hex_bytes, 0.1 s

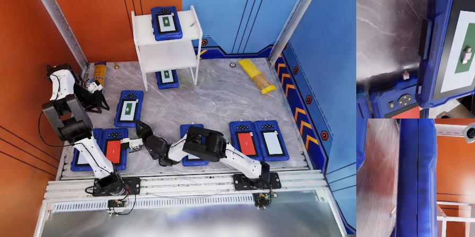R -190 840 453, -54 2 84, -5 -100 -1, 27. L -344 774 491, 44 90 -2, 89 -44 6, 42. Camera 912, 0 87 50, 100 0 0

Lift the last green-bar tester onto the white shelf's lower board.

7FF7FC7FC800800800FFF80080080080080080092A
